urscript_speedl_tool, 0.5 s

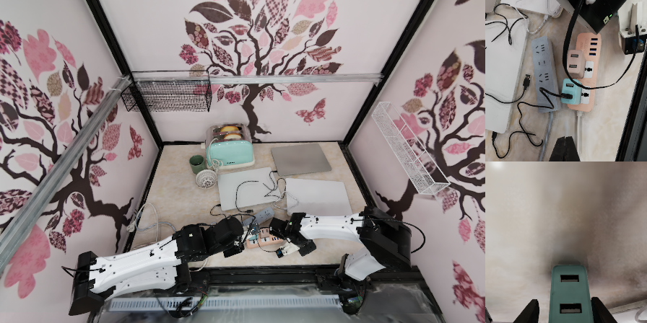R 252 850 263, 39 91 17, -39 -1 92, 44. L -11 716 246, 48 77 41, 32 28 -90, 0. Camera 883, -1 77 64, 100 1 0

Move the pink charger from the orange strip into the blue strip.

speedl(in_tool([-0.021, -0.041, -0.061, 0.20, -0.03, -0.02]), a=5) # right
rq_move(137) # right
speedl(in_tool([-0.001, -0.001, 0.001, 0.01, 0.00, 0.00]), a=5) # left
rq_move(255) # left
